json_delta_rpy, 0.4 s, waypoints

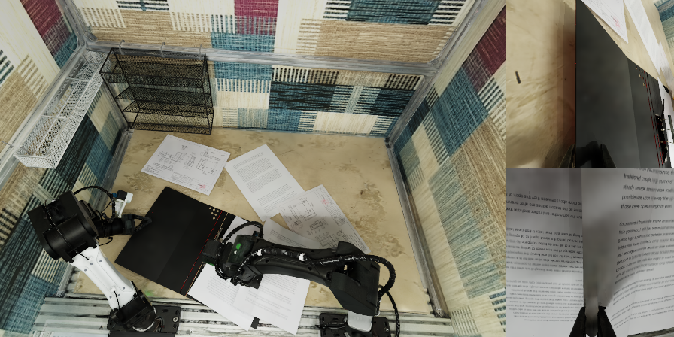R 117 19 75, 9 -4 -100, -32 -95 1, 8. L 298 374 24, 45 -75 -49, -26 -63 73, 18. Camera -110 11 967, 57 0 -82, 4 -100 3

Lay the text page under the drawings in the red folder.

{"right": {"position": {"x": 5.2, "y": 67.9, "z": -27.6}, "rotation": {"roll": -0.6, "pitch": 0.1, "yaw": -1.7}, "grip": 0.00}, "left": {"position": {"x": 0.1, "y": -0.1, "z": 0.2}, "rotation": {"roll": -0.1, "pitch": 0.0, "yaw": 0.0}, "grip": 0.15}}
